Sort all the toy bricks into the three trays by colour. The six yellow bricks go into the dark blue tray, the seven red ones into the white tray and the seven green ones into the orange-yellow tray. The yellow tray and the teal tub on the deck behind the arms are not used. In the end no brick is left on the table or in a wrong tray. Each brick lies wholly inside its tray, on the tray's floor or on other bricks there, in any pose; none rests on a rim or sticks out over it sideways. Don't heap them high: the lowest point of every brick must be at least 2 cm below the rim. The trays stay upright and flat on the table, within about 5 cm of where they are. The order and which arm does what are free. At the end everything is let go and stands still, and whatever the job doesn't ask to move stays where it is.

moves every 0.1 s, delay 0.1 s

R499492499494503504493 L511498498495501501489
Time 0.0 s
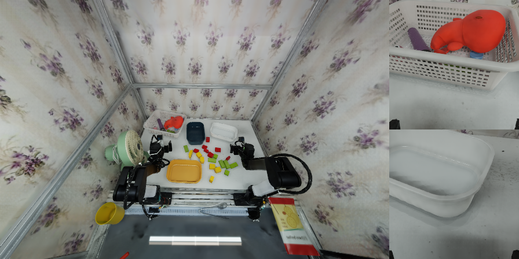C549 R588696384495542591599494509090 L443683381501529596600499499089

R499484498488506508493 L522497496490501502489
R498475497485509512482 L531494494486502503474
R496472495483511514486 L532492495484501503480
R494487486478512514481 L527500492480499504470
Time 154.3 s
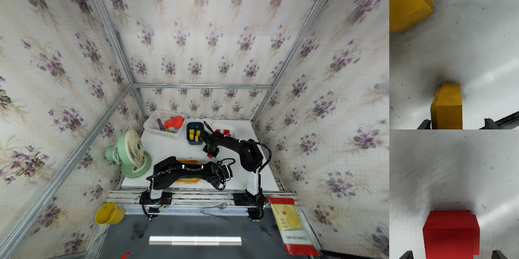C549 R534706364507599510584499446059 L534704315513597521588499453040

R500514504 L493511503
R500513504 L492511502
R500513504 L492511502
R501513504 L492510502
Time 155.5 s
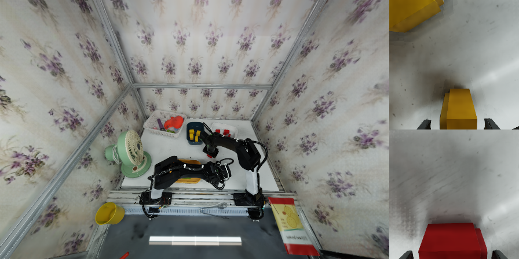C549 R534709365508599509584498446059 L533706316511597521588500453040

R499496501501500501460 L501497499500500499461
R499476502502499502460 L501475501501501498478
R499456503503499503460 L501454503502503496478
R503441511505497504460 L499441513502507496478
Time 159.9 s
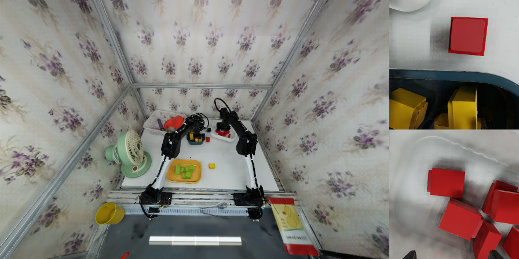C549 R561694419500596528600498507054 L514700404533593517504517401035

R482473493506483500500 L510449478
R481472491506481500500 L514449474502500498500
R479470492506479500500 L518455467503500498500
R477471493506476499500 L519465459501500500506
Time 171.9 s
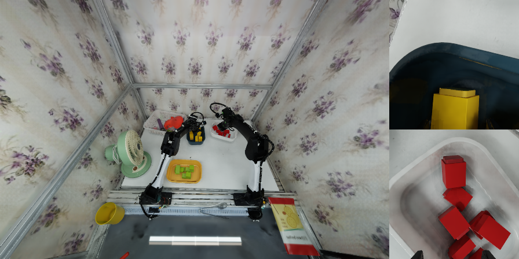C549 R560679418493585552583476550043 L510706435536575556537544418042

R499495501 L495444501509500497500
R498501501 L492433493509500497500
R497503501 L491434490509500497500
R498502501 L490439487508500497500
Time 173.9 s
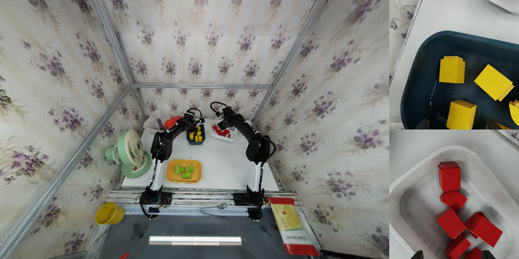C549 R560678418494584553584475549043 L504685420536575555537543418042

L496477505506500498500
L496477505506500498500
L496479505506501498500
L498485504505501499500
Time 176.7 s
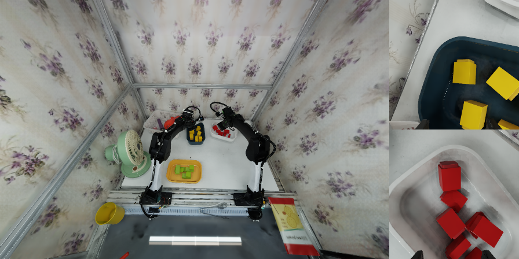C549 R559678418494584553584475549043 L503679422538571559537547420042

done
